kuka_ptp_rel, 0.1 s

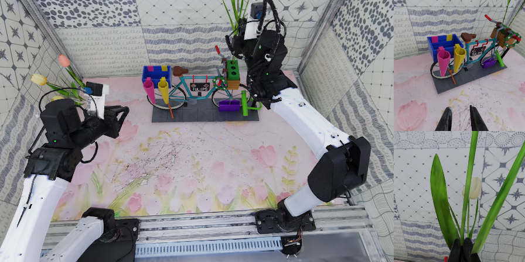R joints 19 89 83 16 13 -2, 494 -162 452, 98 13 13, 13 -99 1, 2. L joints -10 48 55 -30 19 0, 289 207 320, 79 -47 -39, -45 -88 16, 18. Camera -117 2 858, 51 -2 -86, -5 -100 -1

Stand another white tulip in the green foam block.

R: GRIP(0.0)
L: GRIP(18.8)
